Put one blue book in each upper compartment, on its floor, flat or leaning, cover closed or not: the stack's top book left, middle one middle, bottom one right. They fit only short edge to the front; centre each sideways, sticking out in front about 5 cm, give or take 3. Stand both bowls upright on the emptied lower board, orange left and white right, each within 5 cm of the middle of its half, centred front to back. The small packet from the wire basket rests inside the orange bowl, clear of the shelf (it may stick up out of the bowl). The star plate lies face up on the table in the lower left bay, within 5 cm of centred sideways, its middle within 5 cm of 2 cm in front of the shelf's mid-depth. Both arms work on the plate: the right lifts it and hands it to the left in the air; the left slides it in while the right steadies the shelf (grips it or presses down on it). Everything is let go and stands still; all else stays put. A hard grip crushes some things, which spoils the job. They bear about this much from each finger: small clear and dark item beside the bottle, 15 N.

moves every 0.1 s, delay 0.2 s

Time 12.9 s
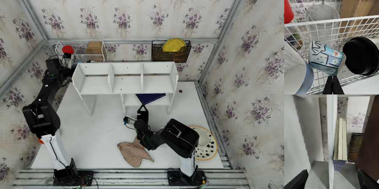C549 R503685377505510599498400510080 L394650438525539589597497474000

L503497499
L503497500
L503496500
L502497500
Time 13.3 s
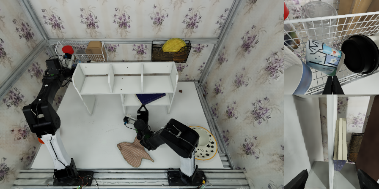C549 R503685377505510599498400510080 L394651438527540588596497472000

L502499500
L502500500
hold
hold
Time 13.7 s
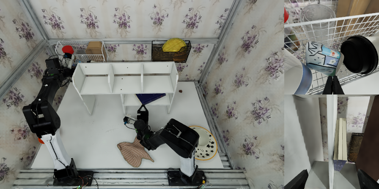C549 R503685377505510599498400510080 L394650438527539588596499471000

hold
L501500503501501499500
L502500506
L505501508502502499500
L506501508502502499500
L507501507502504499500
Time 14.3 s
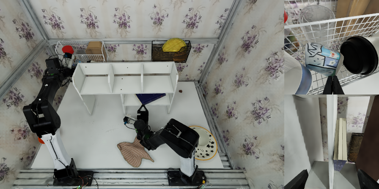C549 R503685377505510599498400510080 L395650439528539588595499470000

L509498508504505499500
L511496508504505499500
L512496508504504499500
L510495507504503500500
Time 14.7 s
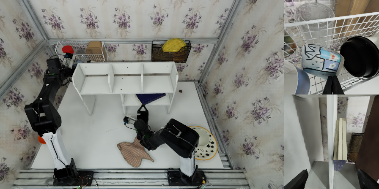C549 R503685377505510599498400510080 L395651440530538587595498468000

L510496507504503500500
L510497507504503499500
L509497508503503499500
L508498508502503500500
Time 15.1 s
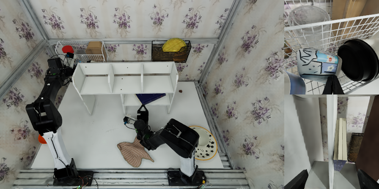C549 R503685377505510599498400510080 L397651442533536587594498465000

L507498507
L506500504
L506502501
L505503501
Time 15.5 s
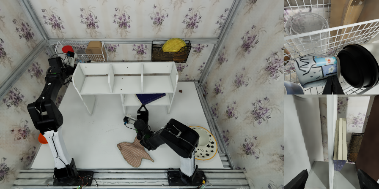C549 R503685377505510599498400510080 L398650444535534587593499463000

L505503501
L505503501
L505503501
L503503500
L501502500
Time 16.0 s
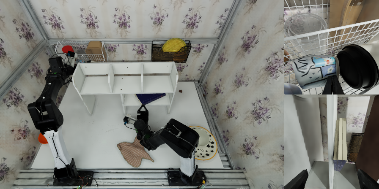C549 R503685377505510599498400510080 L399650444535534587593499463000

L499502500
L499502500
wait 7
L496498495502499499500
L492494491505499498500
L490485490507497497500
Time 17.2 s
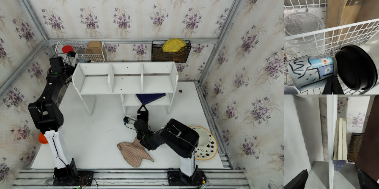C549 R503685377505510599498400510080 L400650444536534587592499462000

L488469490510496496500
L487462494510493496500
L487454497511491496500
L489451501512489497500
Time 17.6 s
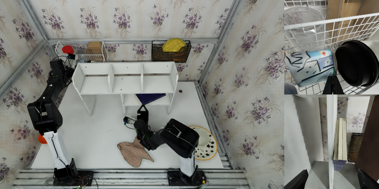C549 R503685377505510599498400510080 L399652443536531588593498462000

L490449503513487498500
L491453505512486499500
L493456505512486499500
L496460505511488500500
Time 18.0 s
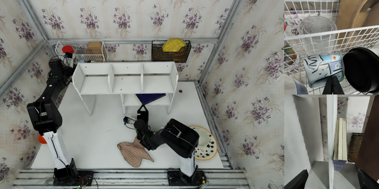C549 R503685377505510599498400510080 L396649445530526592595497470000

L497462505510489500500
L497465506509489500500
L497466507509489500500
L497466507509490501500
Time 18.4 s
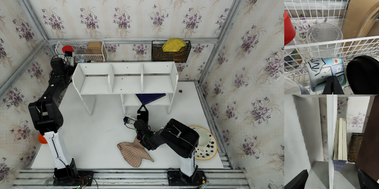C549 R503685377505510599498400510080 L395647448522523595598497478000

L496469506509492501500
L494475504507494501500
L493481502505495500500
L494484501504496500500
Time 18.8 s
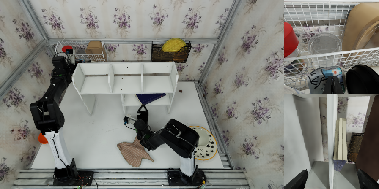C549 R503685377505510599498400510080 L396643449516520597599499483000

L495485501504497499500
L496485501504497499500
L497486501504498499500
L498490501503498500500
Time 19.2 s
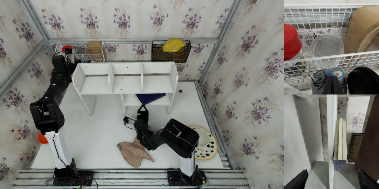C549 R503685377505510599498400510080 L395642450515519597599499485000

L499494500
L500498500
hold
hold
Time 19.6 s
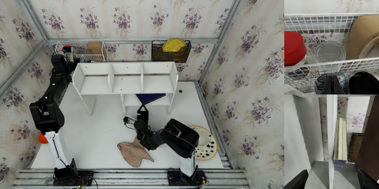C549 R503685377505510599498400510080 L394639450512516598599499487000

hold
L501501501500499500500
L501502503500498500500
L501506503
L500510502
L500512502
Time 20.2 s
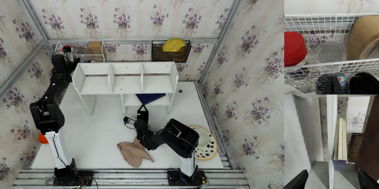C549 R503685377505510599498400510080 L394639450511515598599499489000

L499515501
L499517498497501500500
L499517495497502499500
L499515492497505499500
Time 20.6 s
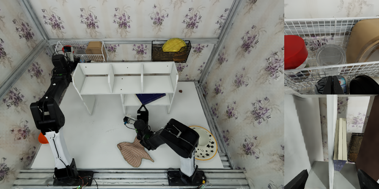C549 R503685377505510599498400510080 L395638451511513599599500489000

L499510488498506500500
L500503485499508500500
L498500482499507500500
L497498483499506500500
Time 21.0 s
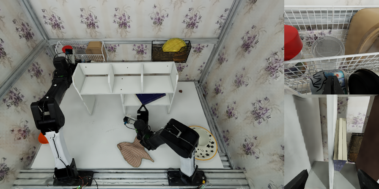C549 R503685377505510599498400510080 L396643450514515598599499486000

L498496483500506501500
L499494483501506501500
L500492484501506502500
L500490483501506502500
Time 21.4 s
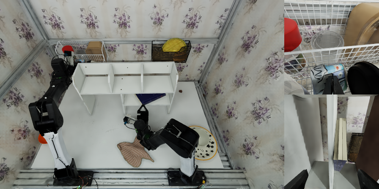C549 R503685377505510599498400510080 L395645448519517597598497481000

L500488482502506502500
L500489483502505502500
L500488486502504502500
L500488489502503502500
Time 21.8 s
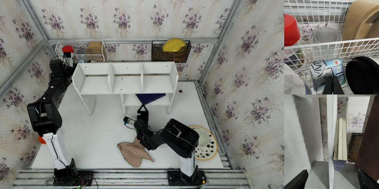C549 R503685377505510599498400510080 L395646446523517596597496478000

L500489490502503502500
L500489490502502502500
L499489490502502502500
L499490491
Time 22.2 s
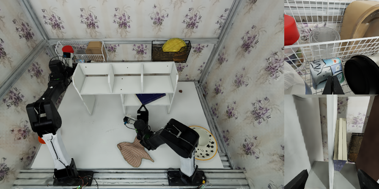C549 R503685377505510599498400510080 L395646445525517595597497476000

L499492494
L500498498
L501503500
L501506501
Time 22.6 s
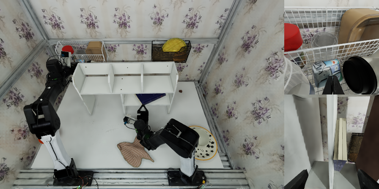C549 R503685377505510599498400510080 L394642442525515596597499474000

L500506501
L500504501
L500503501
L500503501
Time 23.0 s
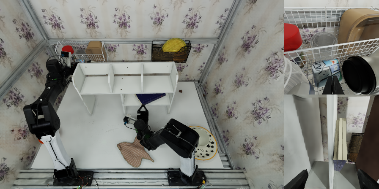C549 R503685377505510599498400510080 L395642442526515595597499474000

L500503501
L500503501
L500503501
L500497505499498500500
L500491509499497500500
L500489515499493500500
L499490520500490500500
L501503523498489499500
L501515523496488498500
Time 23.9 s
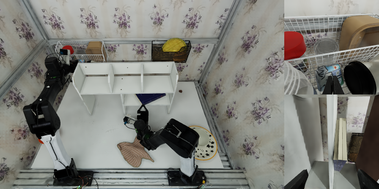C549 R503685377505510599498400510080 L394637444523513596597501477000

L498520520495489497500
L496518516496491498500
L496517512498493498500
L496516509499495498500
